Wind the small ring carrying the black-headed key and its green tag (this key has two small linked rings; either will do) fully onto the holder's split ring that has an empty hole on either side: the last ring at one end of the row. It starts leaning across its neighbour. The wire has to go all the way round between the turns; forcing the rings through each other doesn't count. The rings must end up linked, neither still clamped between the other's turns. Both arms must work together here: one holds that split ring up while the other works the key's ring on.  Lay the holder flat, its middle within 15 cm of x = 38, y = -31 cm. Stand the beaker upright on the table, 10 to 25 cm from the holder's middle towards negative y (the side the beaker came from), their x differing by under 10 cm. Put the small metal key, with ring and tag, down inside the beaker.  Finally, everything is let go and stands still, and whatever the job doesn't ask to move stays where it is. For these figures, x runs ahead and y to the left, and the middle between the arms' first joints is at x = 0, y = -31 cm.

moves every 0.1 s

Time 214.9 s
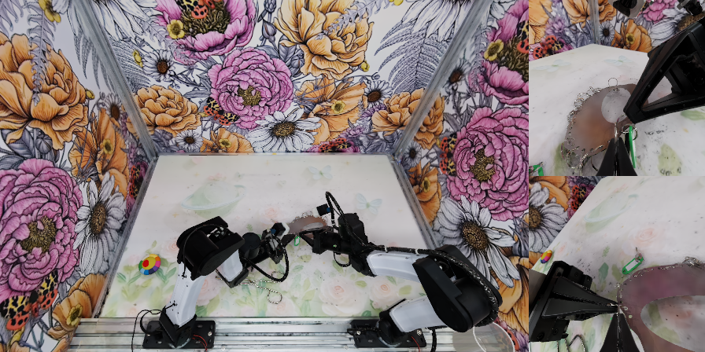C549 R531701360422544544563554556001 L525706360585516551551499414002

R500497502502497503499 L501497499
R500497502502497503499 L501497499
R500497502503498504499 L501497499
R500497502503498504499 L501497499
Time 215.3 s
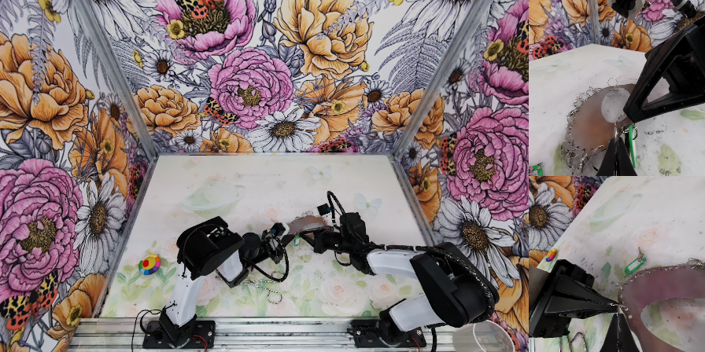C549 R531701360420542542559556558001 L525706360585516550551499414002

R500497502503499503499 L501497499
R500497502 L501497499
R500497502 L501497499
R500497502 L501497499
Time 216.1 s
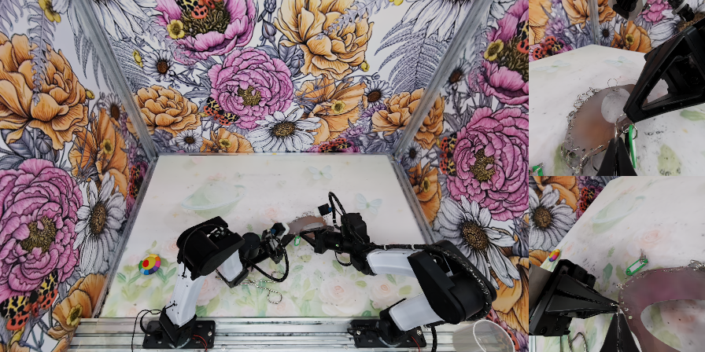C549 R531701360418540541558556560001 L525705360585516550551499414002

R500498502 L501498499
R500498502 L501498499
R500499502 L501498499
R500499502 L501498499
R500499503 L501498499
R501500503 L501498499
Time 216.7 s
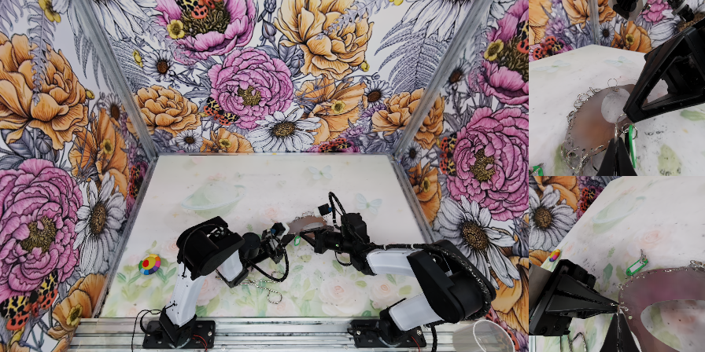C549 R531701360418540541557556560001 L525705360585516550551499414002

R501500503 L501499499
R501500503 L501498499
R502501503 L501498499
R502501503 L501498499
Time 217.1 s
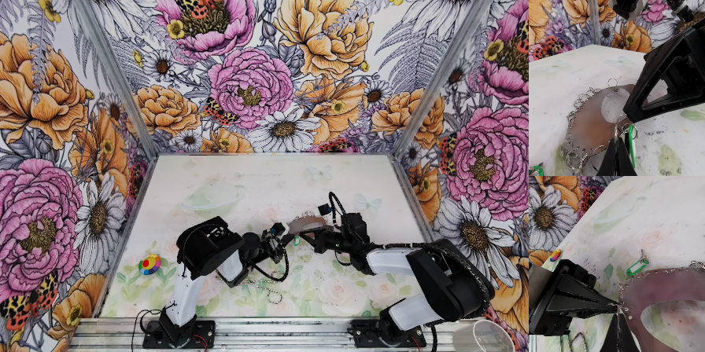C549 R531701360418539541557556560001 L525705360585516551551499414002

R502502503 L501498498
R503502503 L501498498
R503502503 L501498498
R503502503 L501498499
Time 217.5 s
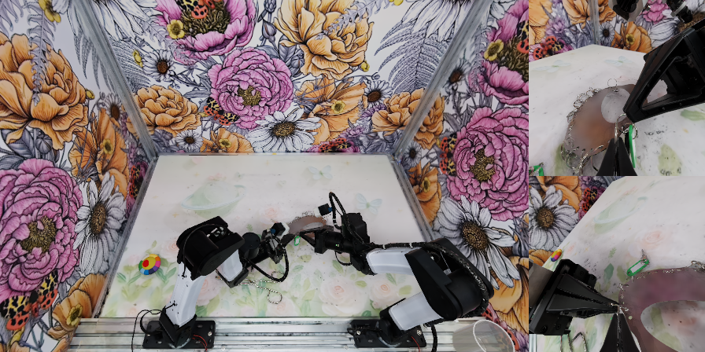C549 R531701360417539541556556561001 L525705360585516551551499414002

R503502503 L501498499
R503502503 L501498498
R503502503 L501498498
R503502503 L501498498
R503503503 L501498499
R503502503 L501498499
R503502503 L501498498
R503502503 L501498498
R503503503 L501498499
R503503503 L501498499
R503502503 L502498498
R503502503 L502498497
R503502503 L503498497501502499499
R503502503 L503498496
R503503503 L504498496
R504503504 L504498495
R504504504 L505498495501503499499
R504504504 L505498494501503499499
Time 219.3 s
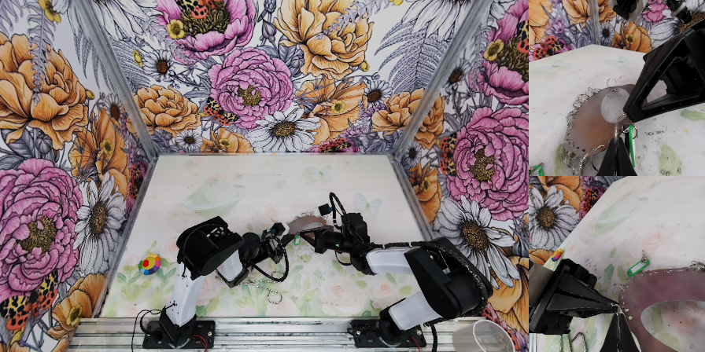C549 R531701360417538540555556561001 L525705360585516551551499414002

R504504504 L505498494501503499499
R505505504500502498499 L505498493501503499499
R505505504500503498499 L506498493501503499499
R505505504499503498499 L505498494501503499499
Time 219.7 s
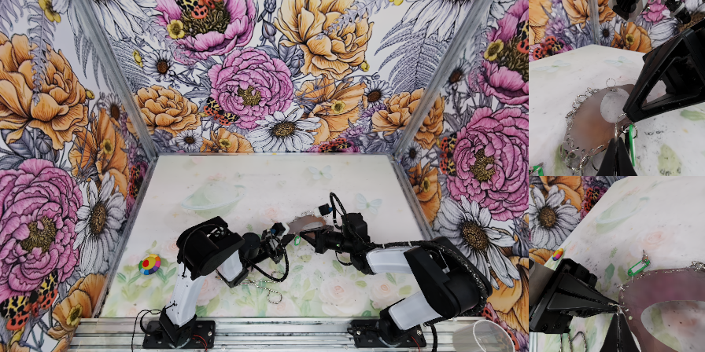C549 R531701360416538540555556562001 L525705360585516550551499414002

R505505505499503498499 L505498494501503499499
R505505505499503498499 L505498494501503499499
R505505505499503498499 L505498494501503499499
R505505505499503498499 L505498494501503499499
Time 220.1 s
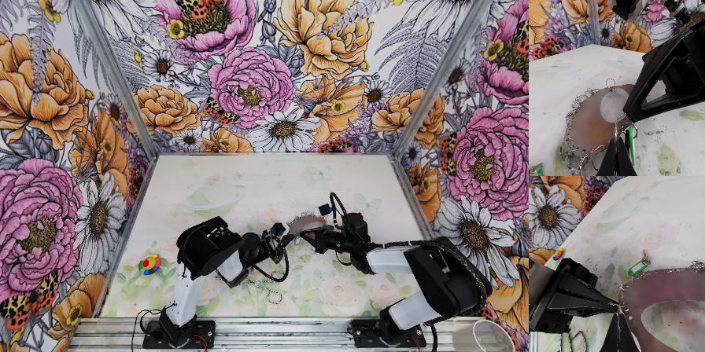C549 R531701360416538539554556562001 L525705360585516550551499414002

R504505505499504498500 L505498494501503499499
R504505505499504498499 L505498494501503499499
R504505505499504498499 L505498494501503499499
R504505505499504498499 L505498494501503499499
R504505505499504498499 L505498494501503499499
R504505505499504498499 L505498494501503499499
R504505505499504498499 L504498495
R504504504499504498499 L503498496
R503504504499504498499 L503498497501502499499
R503503504499504498499 L502498498
R503503504499504498499 L501498499
R502502504499504498500 L500498500501501499499
R502502504499504498499 L500498501
R502501503499504498500 L499498501
R501501503499504498499 L498498502
R501500503499504498499 L497498503501500499499
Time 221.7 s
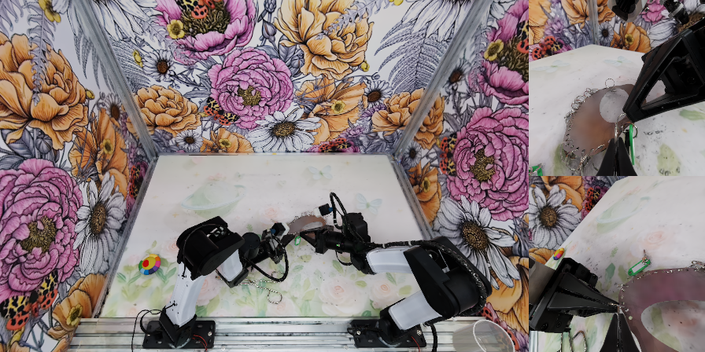C549 R531701360416538539554556562001 L525705360585516550551499414002

R501500503499504498499 L497498504
R500500503499504498500 L496498505
R500499503499504498500 L496498506501498500499
R501500503499504498499 L495498507
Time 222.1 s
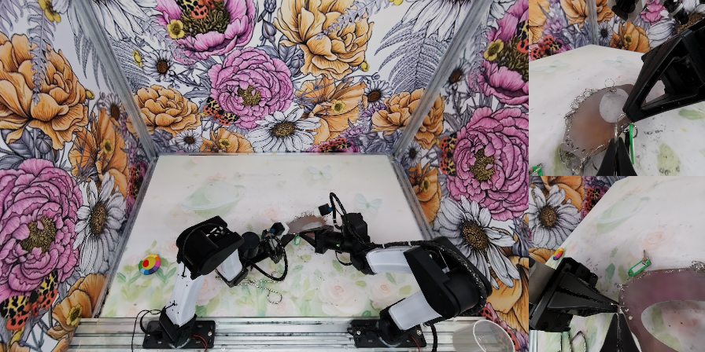C549 R531701360416538539555556562001 L525705360586516549550498413002

R501500503499504498499 L495498507
R501500503499504498499 L494498508501497500499
R501500503499504498499 L495498508501497500499
R501500503499504498500 L495498508501497500499
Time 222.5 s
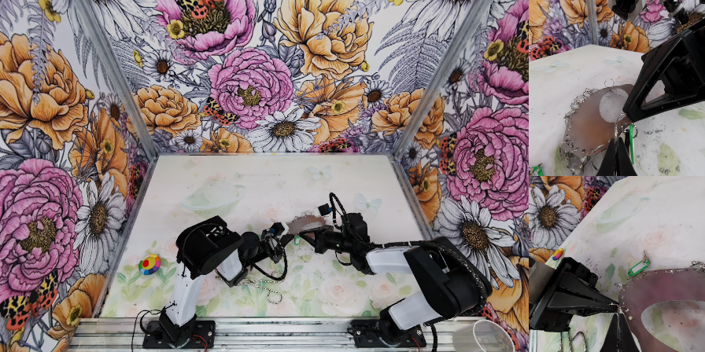C549 R531701360416538540555556562001 L525705360586516549550498413002

R501500503499504498499 L495498508501497500499
R501500502499503498500 L495499508501497500499
R502500502499503498500 L495499508501497500499
R502500503499503498499 L495498508501497500499
R501500502499503498500 L495498508501497500499
R501500502499503498500 L495498508501497500499
R502500502499503498499 L495499508501497500499
R502500502499503498499 L495499508501496500499
R502500502499503498500 L495499507501496500499
R502500502499503498500 L495499507501496500499
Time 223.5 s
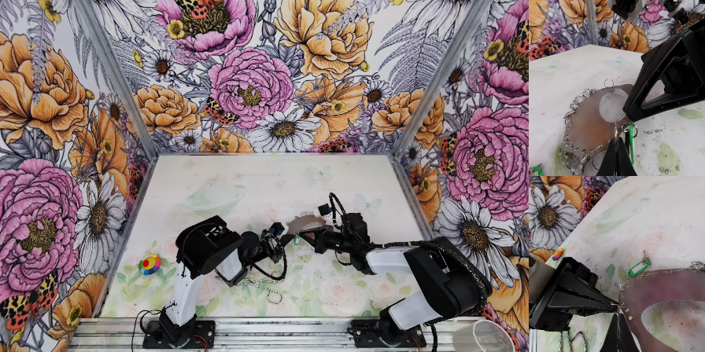C549 R531701360416538540555556562001 L525705360586516548549498413002

R502500502499503498500 L495499507501496500499
R501501502498503498499 L495499508501496500499
R501502502498503498499 L495500508501496500499
R501502503498502499500 L495500508501496500499
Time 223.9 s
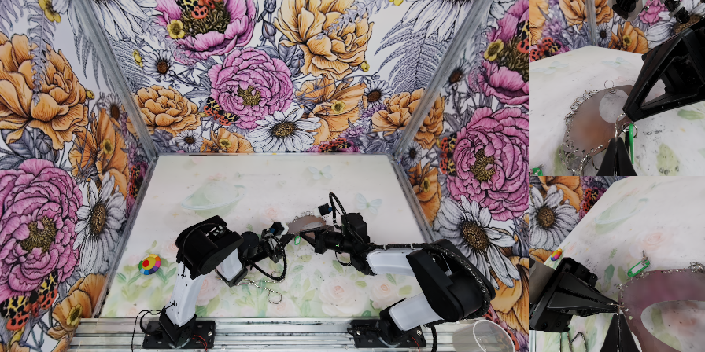C549 R531701360417539541556555562001 L525705360586515548549498413002

R501502503 L495500508501496500499
R501502503 L495500508501496500499
R501502503 L495500508501496500499
R501502502 L495500507501496500499
R501502502 L496500506501497500499
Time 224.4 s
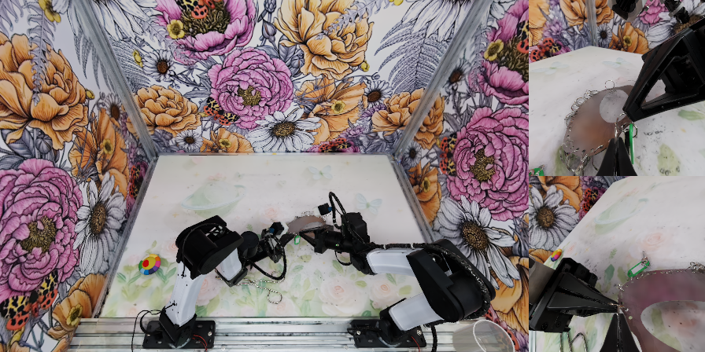C549 R531700360417539541556555562001 L525705360586515549549498413002

R502502502 L497501505500497501499
R502503502 L497501505500497501499
R502503501 L497501505500497501499
R502503501 L497501505500497501499
R502503501 L497501505500497501499
R502503501 L498501504
R502503501 L498501504
R501502501 L498501504
R501502501 L498501504
R500502500 L498501504
L498501504
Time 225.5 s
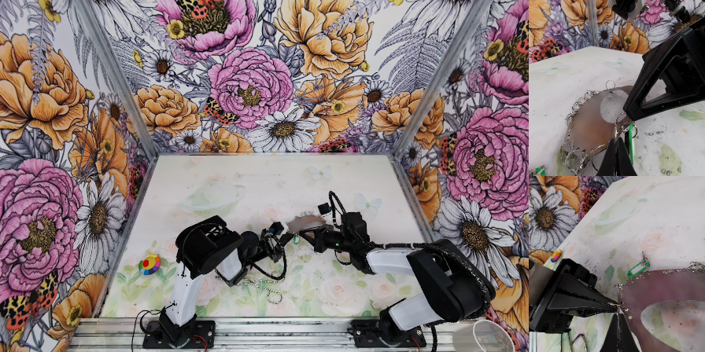C549 R531700360418539541557556561001 L525705361586515549550499413002

R499502499 L498501503
R499501499 L499500503
R499501498 L499500502
R498501497
